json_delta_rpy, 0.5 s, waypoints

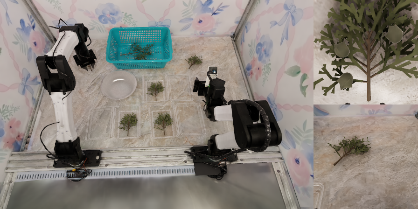R 348 -311 94, 93 -9 -36, -8 -100 5, 93. L 489 310 46, 4 5 -100, 47 -88 -2, 29. Camera -169 -39 838, 46 -2 -89, -4 -100 0

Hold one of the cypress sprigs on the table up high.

{"right": {"position": {"x": 0.0, "y": 0.0, "z": 0.1}}, "left": {"position": {"x": 6.7, "y": 0.7, "z": -18.4}, "rotation": {"roll": 0.2, "pitch": -3.0, "yaw": 1.0}, "grip": 0.30}}
